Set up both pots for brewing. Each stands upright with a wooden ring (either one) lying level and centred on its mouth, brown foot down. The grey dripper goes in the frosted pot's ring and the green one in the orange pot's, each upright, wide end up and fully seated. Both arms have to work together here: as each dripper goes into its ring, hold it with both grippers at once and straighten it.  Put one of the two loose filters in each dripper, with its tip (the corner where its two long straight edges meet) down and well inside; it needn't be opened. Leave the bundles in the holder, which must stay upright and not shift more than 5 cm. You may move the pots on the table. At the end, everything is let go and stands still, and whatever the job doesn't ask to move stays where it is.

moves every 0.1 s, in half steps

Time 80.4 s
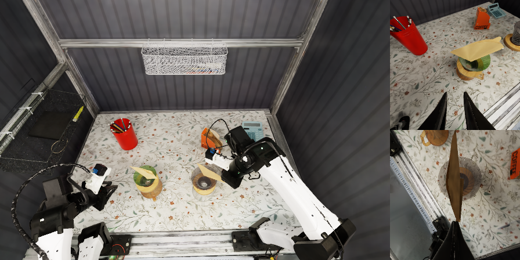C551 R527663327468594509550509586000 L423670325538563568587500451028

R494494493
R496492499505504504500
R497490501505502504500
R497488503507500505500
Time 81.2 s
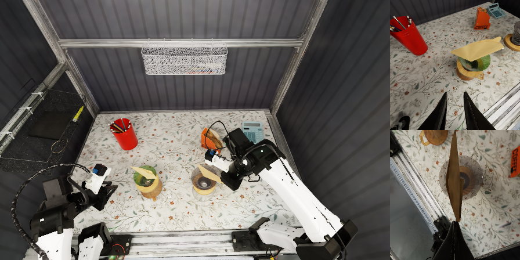C551 R527663326469594510552508585000 L423670325538563568587500451028

R496492505
R496492505
R497494503
R497494501
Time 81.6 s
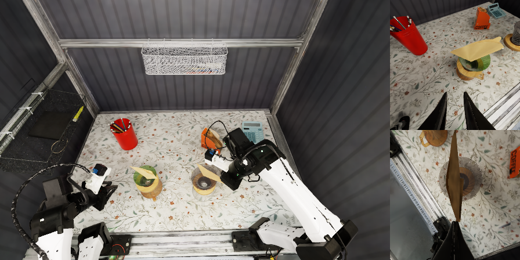C551 R526663326468594511552507585000 L423670325538563568587500451028

R497494501
R500494500
R500496500
hold
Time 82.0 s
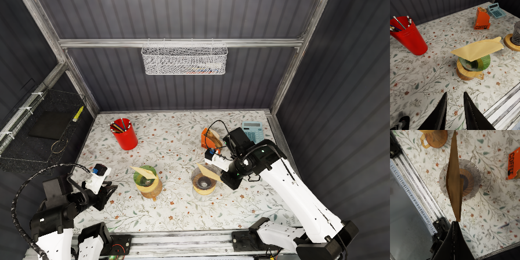C551 R526662326468594512551507586000 L423670325538563568587500451028

hold
hold
R492516504494500493500
R486528508490502488500
R482540513485502482500
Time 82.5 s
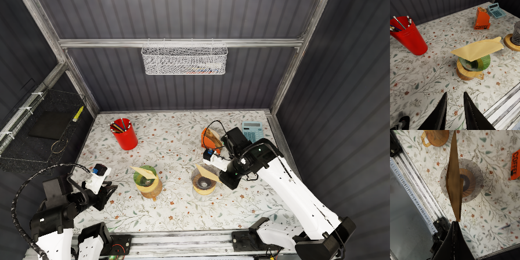C551 R525664326469595508550509586000 L423670325538563568587500451028

R483544517485504477500
R489538519491506479500
R494530517494506483500
R498520512496506488500
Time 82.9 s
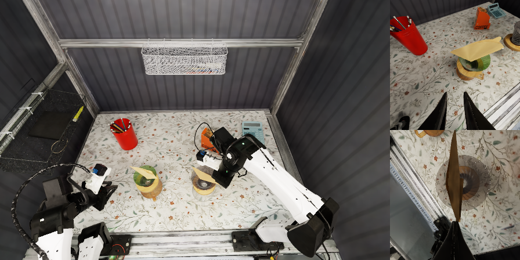C551 R522669328477597502551510585000 L423670325538563568587500451028

R501514509498506489500
R502510507499504491500
R505508504500504494500
R505506504500504494500
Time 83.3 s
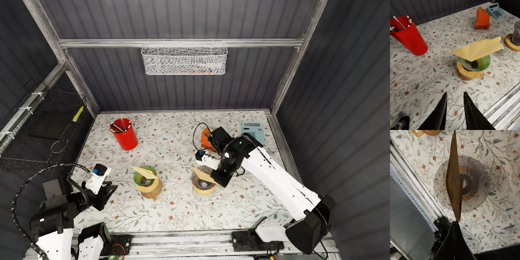C551 R521670329478598502552510585000 L423670325538563568587500451028

R506506502500504494500
R506506502500502494524
R506506502500502494524
R508492496500502496517
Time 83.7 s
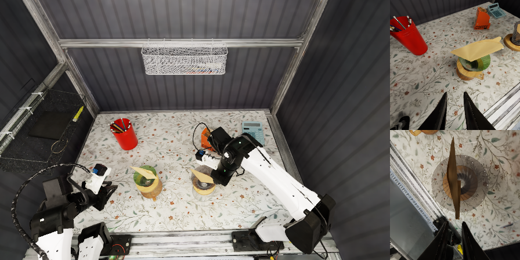C551 R522670329480598503553509585023 L423670325538563568587500451028

R512478490501500498500
R525478467505500504500
R535488447506500507500
R537496441506500507500
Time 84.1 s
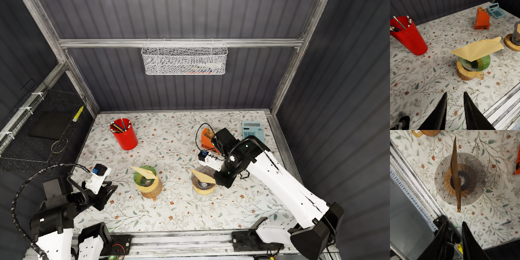C551 R525667326477597507553506585023 L423670325538563568587500451028

R533502442504500506500
R524508453500500504500
R522512459499500502500
R520510465
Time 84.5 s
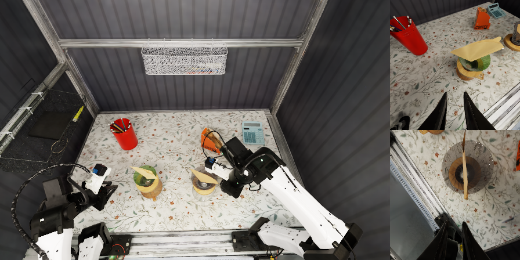C551 R528666320474596511553505585023 L423670325538563568587500451028

R516508470499498502500
R514510473
R514510473497500501500
R514510473
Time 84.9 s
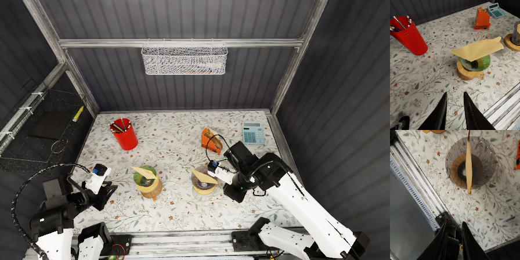C551 R530666317472595512552504585023 L423670325538563568587500451028

R514510473497500501500
R510510478
R506512483
R504512489
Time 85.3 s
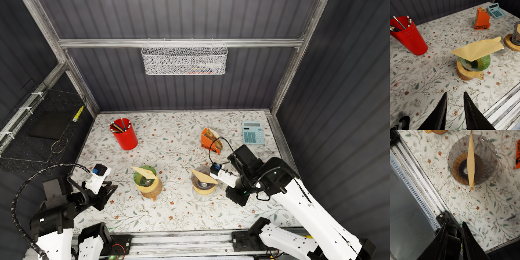C551 R531665315471595514553504585023 L423670325538563568587500451028

R504512491
R504512491
R504512491
R503510493
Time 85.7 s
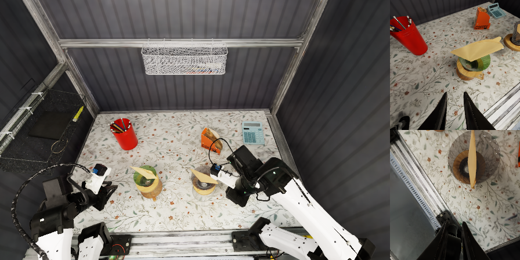C551 R532666314471595513553504585023 L423670325538563568587500451028

R500506494
R500502496
hold
hold
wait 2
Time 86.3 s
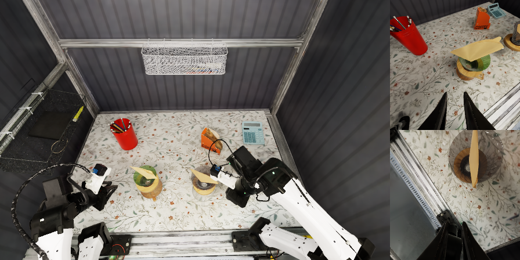C551 R532667314472595512553505585023 L423670325538563568587500451028

hold
hold
hold
hold
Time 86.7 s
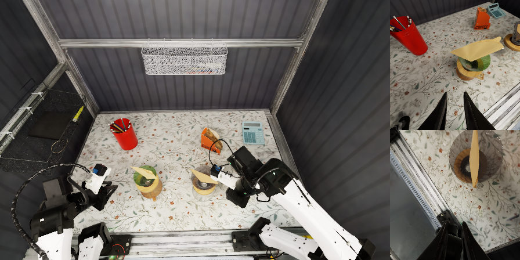C551 R532667313471595512552505585023 L423670325538563568587500451028

hold
hold
hold
hold
